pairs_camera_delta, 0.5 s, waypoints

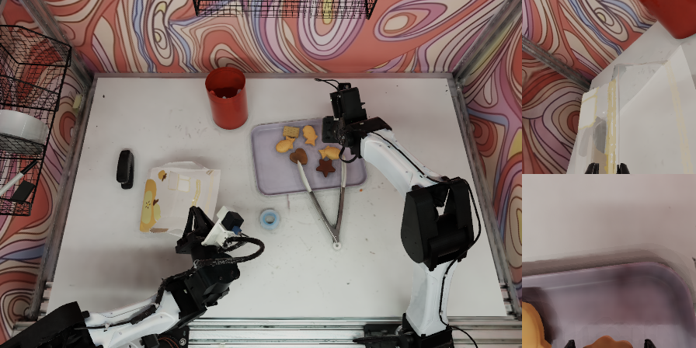R 206 -127 978, 1 -20 98, 100 0 -1, 40. L -148 85 797, -29 -82 49, 64 22 74, 12. Camera 906, 0 -39 -92

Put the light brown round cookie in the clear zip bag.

R: position x=-51 y=+32 z=-36 rotation rx=+0.7 ry=-7.9 rz=-14.3 grip=-3 | L: position x=-1 y=+2 z=-1 rotation rx=-1.5 ry=+2.5 rz=-0.4 grip=-12
